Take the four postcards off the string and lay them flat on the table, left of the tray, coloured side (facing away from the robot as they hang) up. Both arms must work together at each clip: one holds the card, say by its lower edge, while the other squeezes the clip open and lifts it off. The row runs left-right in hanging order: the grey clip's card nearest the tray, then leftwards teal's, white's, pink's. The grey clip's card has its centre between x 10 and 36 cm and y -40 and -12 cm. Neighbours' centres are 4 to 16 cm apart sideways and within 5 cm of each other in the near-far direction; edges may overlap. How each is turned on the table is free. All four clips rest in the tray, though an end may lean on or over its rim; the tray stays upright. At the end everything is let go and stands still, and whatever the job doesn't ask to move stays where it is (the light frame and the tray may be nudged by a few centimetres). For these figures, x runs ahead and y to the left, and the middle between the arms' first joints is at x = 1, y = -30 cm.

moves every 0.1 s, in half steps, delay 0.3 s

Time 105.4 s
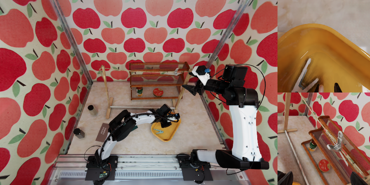C550 R566604359430532564553464576079 L565709344567574507505505400016

hold
hold
hold
L499476498502500496500
L500450500504498492500
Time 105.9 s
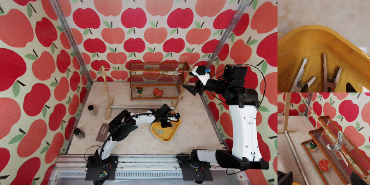C550 R566604359430532564553464576079 L565709344567574507505505400047

L498406501507496482500
L497364502509494473500
L485336509512490460500
L475334517516488452500
L464362522515488448505
L460386533515488448505
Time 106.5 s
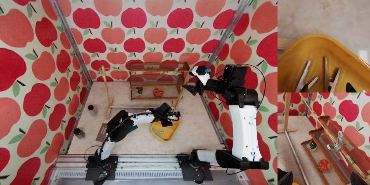C550 R566604359430532564553464576079 L566697344573568511508507401047

L458398537516488445505
L461392538519488443500
L463380534521488439500
L463368534524488436500
L459364532524490436505
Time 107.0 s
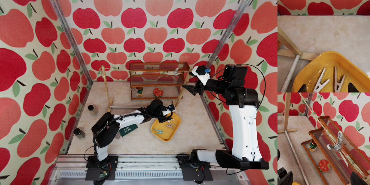C550 R566604359430532564553464576079 L558681349586545522519511403053

L456366531524490436505
L452368529524490436505
L450370526524488436500
L449372522525488438500
L447372520524488439500
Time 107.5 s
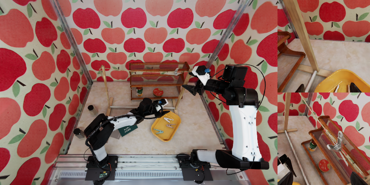C550 R566604359430532564553464576079 L552666356593513533532513406059

L451386518523490447500
L454408515519490455500
L466442508512494470500
L475472504505494484500
L482494506501496492500
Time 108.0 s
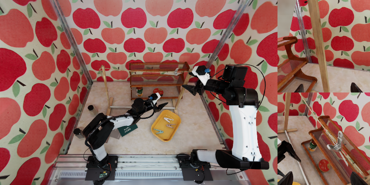C550 R566604359430532564553464576079 L545648361590479538541512409060

L485504507498494497500
L486508508
L486510508
L488506507
L492500506
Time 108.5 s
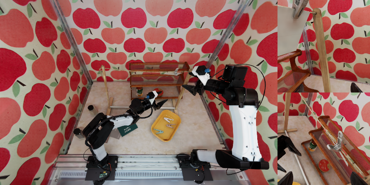C550 R566604359430532564553464576079 L544643360588472537542512410060

L494494502
L497494500
L499496498
L499496498
L499496498
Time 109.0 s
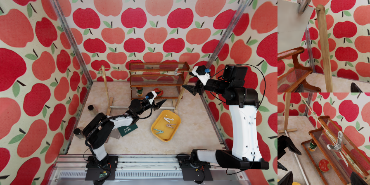C550 R566604359430532564553464576079 L543645361588472540544510411060

L499496498
hold
hold
L499496498
hold
hold
L500496497
L500496497
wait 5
L503498520508504501526
L505494542518506501526
L508486570528510501514
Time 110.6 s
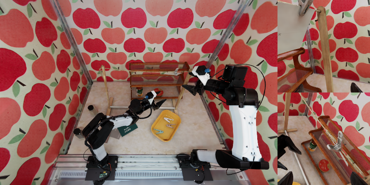C550 R566604359430532564553464576079 L542644361587472540544511411060

L513488583535512503500
L516494571535514503500
L517492565538516504500
L519490564541518504500
L517492565539516505500
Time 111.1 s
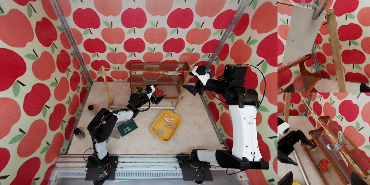C550 R566604359430532564553464576079 L542641376588467535543521412085

L515498569538516506500
L518504572538518506500
L518508567533516507500
L528520556529524511500
L540526545524534515500
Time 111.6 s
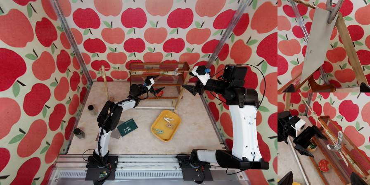C550 R566604359430532564553464576079 L543635390590460517535543417085

L555534523512544519500
L561552504495548526500
R498496517503494498500 L554568491473544534469
R494494532506488495500 L549570488462540536469
R490488559513478490500 L538566491461532535469
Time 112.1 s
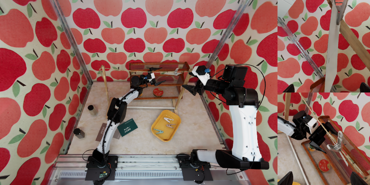C550 R566604359430532564553464576079 L549631398592461491519562424085

R485488572514470489500 L535562493465524530485
R476490574516464488500 L530562500470516523473
R472496562514462489500 L525558506475510517480
R474500535511468491500 L522550509481506512489
R464508512505470496500 L517546509485504509488
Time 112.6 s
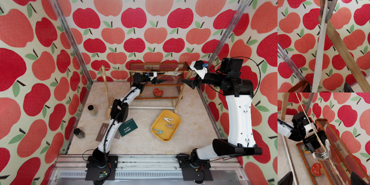C550 R565601372426531559543454578079 L552634394594472479498555416033

R459514496502474499500 L517544509486504508488
R456514496498476501500 L517542509486504508493
R458516497497478502500 L517540509488502507500
R464516502497482502500 L512528509491502505500
R468516502495484504500 L505510504
